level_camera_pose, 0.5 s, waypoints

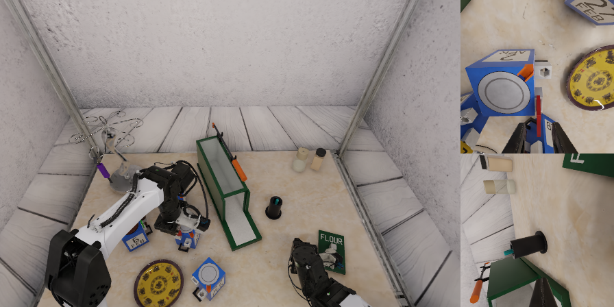R 236 776 352, 5 46 89, -4 89 -46, 0. L -159 724 370, 0 100 0, -25 0 -97, 26. Camera 863, 1 72 69, 100 -2 0
R559694338505546589496589454000 L460681342500600500475500403026

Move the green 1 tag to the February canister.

L451676344501600501546500411045
